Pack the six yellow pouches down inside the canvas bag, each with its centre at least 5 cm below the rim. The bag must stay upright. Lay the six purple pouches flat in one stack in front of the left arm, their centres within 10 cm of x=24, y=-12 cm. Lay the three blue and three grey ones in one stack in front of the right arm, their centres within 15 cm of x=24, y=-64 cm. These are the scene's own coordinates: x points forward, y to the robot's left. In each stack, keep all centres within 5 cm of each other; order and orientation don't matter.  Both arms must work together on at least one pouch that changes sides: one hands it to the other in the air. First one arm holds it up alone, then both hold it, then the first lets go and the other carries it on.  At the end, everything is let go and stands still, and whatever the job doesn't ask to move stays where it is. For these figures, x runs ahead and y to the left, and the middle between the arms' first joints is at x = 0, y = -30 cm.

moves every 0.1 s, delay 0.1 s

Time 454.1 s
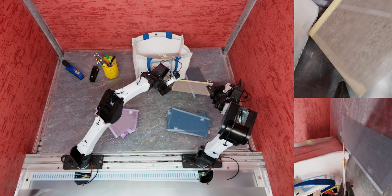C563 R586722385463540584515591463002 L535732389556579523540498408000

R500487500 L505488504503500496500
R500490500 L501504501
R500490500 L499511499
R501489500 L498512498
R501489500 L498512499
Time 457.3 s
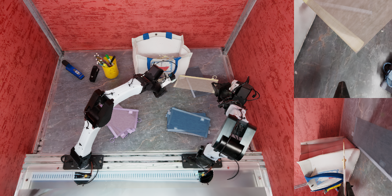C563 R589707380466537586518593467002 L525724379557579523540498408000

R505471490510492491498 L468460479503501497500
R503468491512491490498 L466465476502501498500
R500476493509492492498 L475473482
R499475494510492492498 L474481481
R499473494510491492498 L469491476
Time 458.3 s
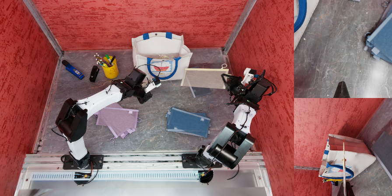C563 R592682378459521589542591498002 L506715366557578524541498409000

R490462498515490488498 L499490498503501498500
R491465499513491489498 L498490498502501498500
R490459500516491487498 L498491498502501498500
R488456501517490486498 L499492498
R490464501515491488498 L499497499
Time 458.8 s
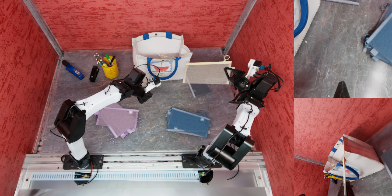C563 R591669379454513588551585515002 L506712366559577525540499408000

R486461503516491487498
R483461505517490486498 L499503500
R485467505515492488498
R484466507516492487498
R483467509516492487498
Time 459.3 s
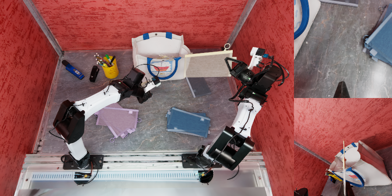C563 R586654380447504585560572534002 L505712366559577525539499408000

R486473509513493489498
R484472511514492488498
R482473513515492488498
R484479513513493490498
R482480514513494489498
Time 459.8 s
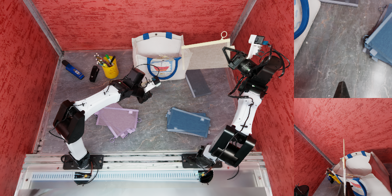C563 R578641384438497578564556553002 L505712366559577525539499408000

R483481514513495489498
R483481515513495489498
R490489512509497493498
R493495512508499494498
R494497513507499495498
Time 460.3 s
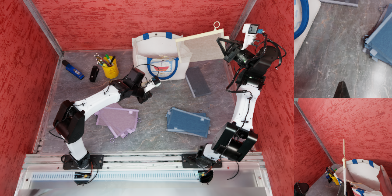C563 R571634387432494573565541564002 L505712366559577525539499408000

R493496514507499495498
R494496513506500495498
R496497512505501496498
R497499511505501497498
R498501512503501498498
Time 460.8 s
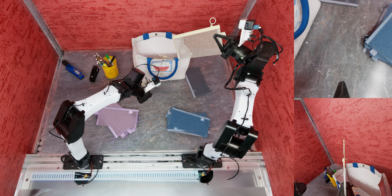C563 R566630388429493570565532570002 L505712366559577525539499408000

R499503513502500498498
R499502513503501498498
R500503510
R502505509
R504505508
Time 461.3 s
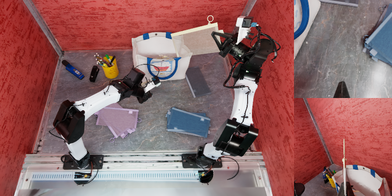C563 R565629390427492568564528571002 L505712366559577525539499408000

R504505508
R504505508
R504505508
R503505507
R502503505
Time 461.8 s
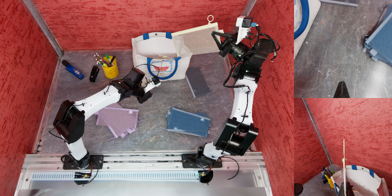C563 R566630391428492569565528570002 L505712366559577525539499408000

R500501502
hold
hold
hold
R488494507505497496498
R476489514510494492498
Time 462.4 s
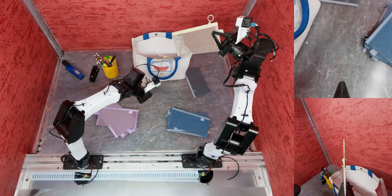C563 R565630392429492569566527571002 L505712366559577525539499408000

R476488514510494492498
R474491516511495490498
R473494518512495490498
R477496517510496491498
R474503520510495491498
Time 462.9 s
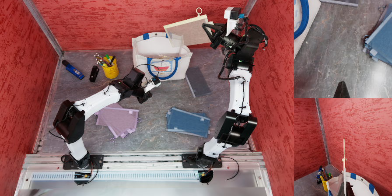C563 R552625399420490560559505580002 L505712366559577525539499408000

R473507522511496490498
R478506519509497491498
R474510519510496490498
R473512520512495489498
R478511518510496491498
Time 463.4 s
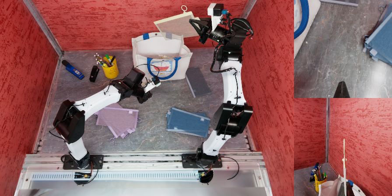C563 R541626406415491552553484583002 L505712366559577525539499408000

R475518520510495490498
R475522520511495489498
R479518517509496491498
R479521515509495491498
R480523514509495491498
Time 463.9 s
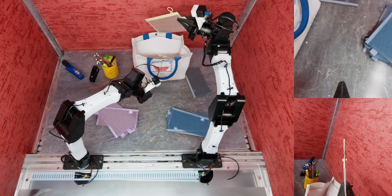C563 R531631413411494545544465583002 L505712366559577525539499408000

R483520513508495491498
R485520510505495492498
R494531507500497490498
R502541505495498488498
R504537503494499490498
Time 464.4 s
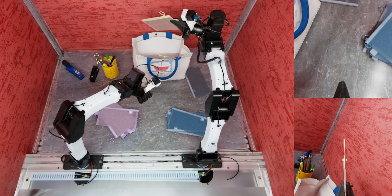C563 R526638418409500542537452579002 L505712366559577525539499408000

R504544503491498489498
R504551504490498488498
R503543503491499490498
R502548502489499489498
R501552501489499488498
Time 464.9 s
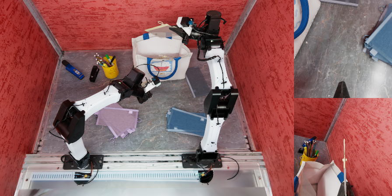C563 R527651420410514542530451582002 L505712366559577525539499408000

R501541500491498490498
R501546499489498489498
R501549498489498488498
R501541497490498491498
R501542496489499491498
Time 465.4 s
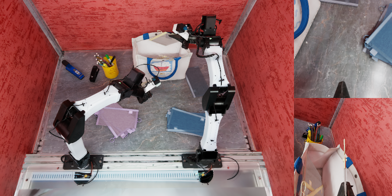C563 R527665422414530541523452585002 L505712366559577525539499408000

R501538496490499492498
R500534496491499493498
R500530496492498494498
R500527496492498495498
R500523496493499496498
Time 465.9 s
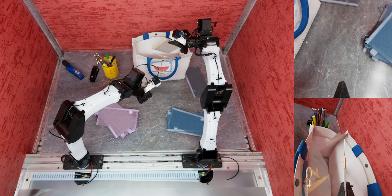C563 R528675422417540539519455587002 L505712366559577525539499408000

R501521496494499497498
R501520497494499497498
R502521498494499497498
R502522498493499497498
R502520498494500498498
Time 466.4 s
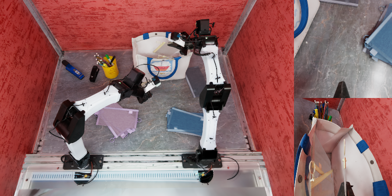C563 R528680422420546538516456589002 L505712366559577525539499408000

R500514497495499499498
R500511497495499500498
R499509496496499501498
R499508496496499501498
R499508496496499502498
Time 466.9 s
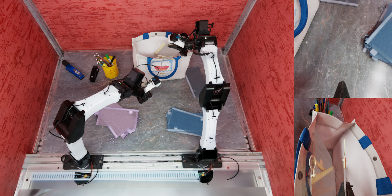C563 R528681422421548538516457589002 L505712366559577525539499408000

R499506496496499502498
R499506496496499502498
R499502496497499502498
R499502497497499502498
R499501497497499502498
R499501497498499502498
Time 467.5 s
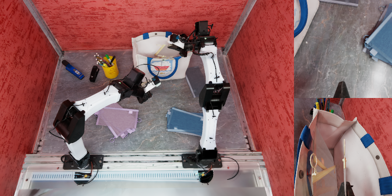C563 R528683422420548536516459590002 L505712366559577525539499408000

R499501498
hold
hold
hold
hold
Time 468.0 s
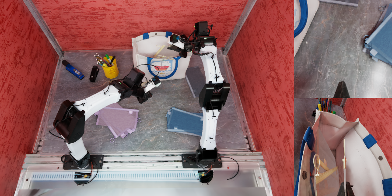C563 R528683421419548535515460590002 L505712366559577525539499408000

hold
R500499501500500500522
R500499501500500500522
R500498501500500500516
hold
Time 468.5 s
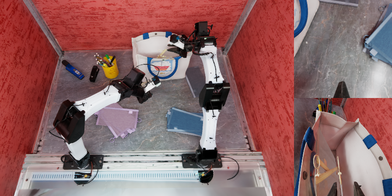C563 R528683421419548535515460590023 L505712366559577525539499408000

hold
hold
R511496496500501501508
R522491493500501502508
R531484487501500503507
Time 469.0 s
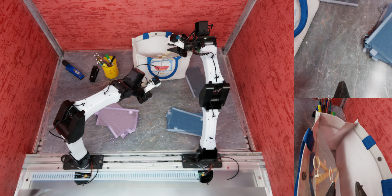C563 R528683421419547534516461591030 L505712366559577525539499408000

R539475483503500504500
R540469479505500505500
R526470476504503504500
R513473473502507504500
R507479471500513503500
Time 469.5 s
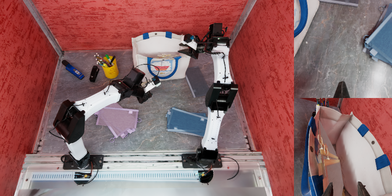C563 R544682416419545537524467592033 L505712366559577525539499408000

R508481476499518503500
R513485482498522503500
R518488488498525502500
R520494491496527502500
R523496492496528502500
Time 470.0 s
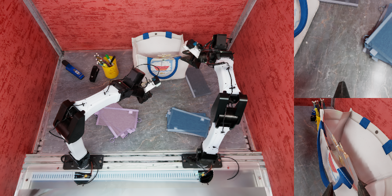C563 R545683404425545548544480587033 L505712366559577525539499408000

R526497493495529502494
R528498493495529502494
R530499494495529502494
R530501494495529502500
R531503495494530502500
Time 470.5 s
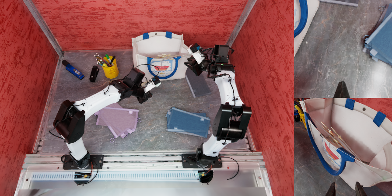C563 R552687399440551562569494572026 L505712366559577525539499408000

R531504495494530502500
R532504496494530502495
R533505496494530502495
R533505496495530502495
R534506496494530502500
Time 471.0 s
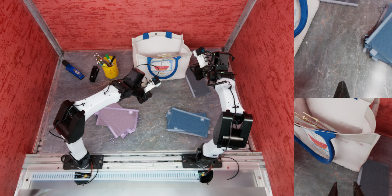C563 R560694396458560569588508547020 L505712366559577525539499408000

R534506496494530502500
R534506497494530502500
R534509495494530501494
R533511494493530501494
R533512494492530501495
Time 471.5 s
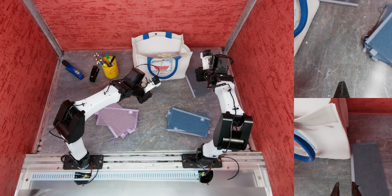C563 R568701395477568570597516516014 L505712366559577525539499408000

R533512494492530502500
R532515494491530502500
R532518495490530502500
R532521496489530502500
R532519497489530502500
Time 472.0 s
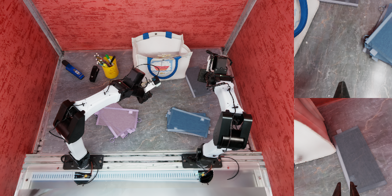C563 R576709392495578563596521482012 L505712366559577525539499408000

R532514498491529501495
R532512499492529501495
R532513498491529500500
R532515498490530500500
R532516497490530500495
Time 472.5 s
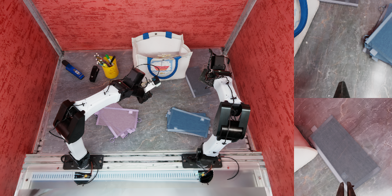C563 R583718393507587549584521451005 L505712366559577525539499408000

R532517495490530500495
R531517494490529500500
R531517494489529500500
R529517494489529500500
R528517494488529500500
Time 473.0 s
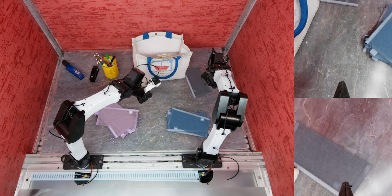C563 R591727393514594532563516424000 L505712366559577525539499408000

R523511492492521498500
R521510491492519498500
R520508490492518497500
R520509494492518497500
R518506493494514496500
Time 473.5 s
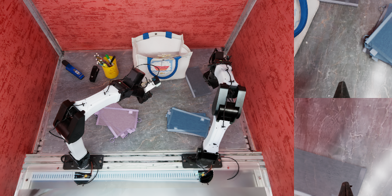C563 R595733393515597518543510410000 L505712366559577525539499408000

R516506491494512496500
R516503491494511496500
R517503494495511496500
R517505494494510496500
R516506492494510496500
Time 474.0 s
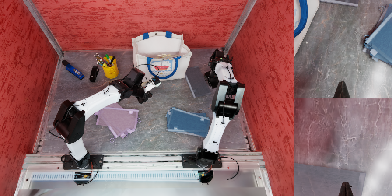C563 R597736393515598512532506406000 L505712366559577525539499408000

R515505492494510495500
R514502492495507495500
R513499493496505494500
R513497494497503494500
R513496494498503494500
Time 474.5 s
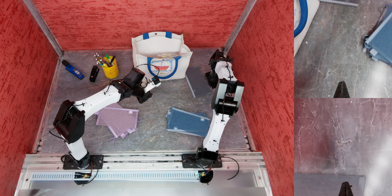C563 R598738393514599507526503403000 L505712366559577525539499408000

R513497494498502494500
R513498494498502494500
R511498495498501495500
R507498496498501496500
R503498498
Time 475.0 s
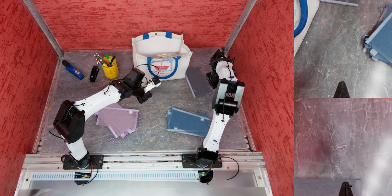C563 R601738392518598505524500403000 L505712366559577525539499408000

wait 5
R498501501
hold
R501508501
R503514502
R503518503
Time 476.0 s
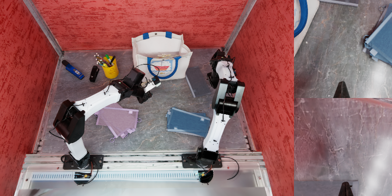C563 R601738391520598504524499403000 L505712366559577525539499408000

R503519503
R503516502
R503514500
R502514498
R502513498
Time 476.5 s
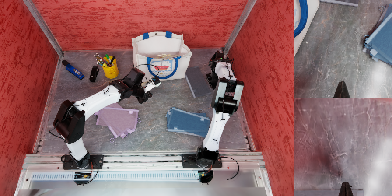C563 R602742393520598504524499403000 L505712366559577525539499408000

R502514497
R502515498
R502513497
R502511497
R502508497
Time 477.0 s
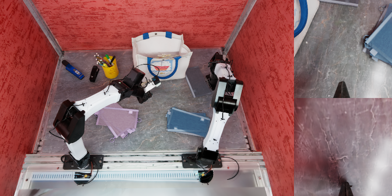C563 R602745393520598504524499403000 L505712366559577525539499408000

R502507497
R502507496
R501507496
R501506496
R501506496
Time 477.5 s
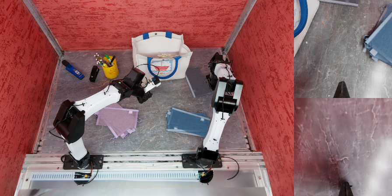C563 R602745393520598505524500403000 L505712366559577525539499408000

R501506497
R501506496
R501506496
R501506496
R501506496
R501506496
R501506496
R501506496
R496502497501500501500
R490499497502501500500
R483499493
R477500490
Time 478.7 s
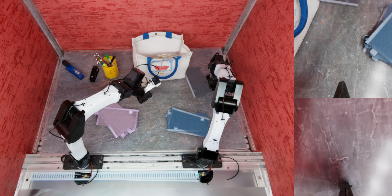C563 R602745393521598507523502403000 L505712366559577525539499408000

R473500487
R467500484498500503500
R466500481498500503500
R466500480498500504500
R466500479497500504500
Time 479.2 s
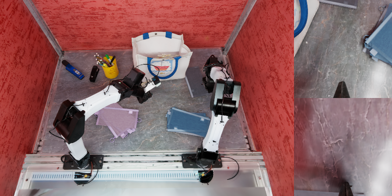C563 R595745389524597508522503403000 L505712366559577525539499408000

R465500480497500504500
R465500481497500505500
R465500481497501505500
R470500484497501505500
R472500486497500505500
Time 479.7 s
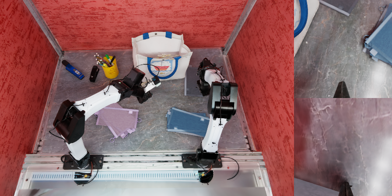C563 R587745385525597507522502402000 L505712366559577525539499408000

R474500487497500505500
R474500486497499505500
R475500487497499505500
R477500487496499505500
R477500488496499505500
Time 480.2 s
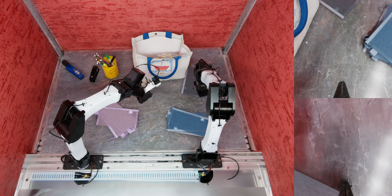C563 R583745384525597508522502402000 L505712366559577525539499408000

R477500488496498505500
R477500489496497505500
R480500489496498505500
R482500489497498506500
R484500489497498505500
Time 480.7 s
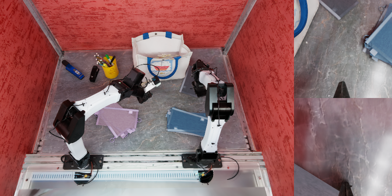C563 R581745383525597507522502403000 L505712366559577525539499408000

R484500489497498505500
R485500490497498505500
R485500490497499505500
R487500491497499504500
R489500492497499504500
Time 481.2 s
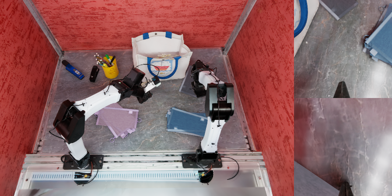C563 R579745382523597507523502403000 L505712366559577525539499408000

R491500493497499503500
R495500494
R498500496
R499500496
R500500497
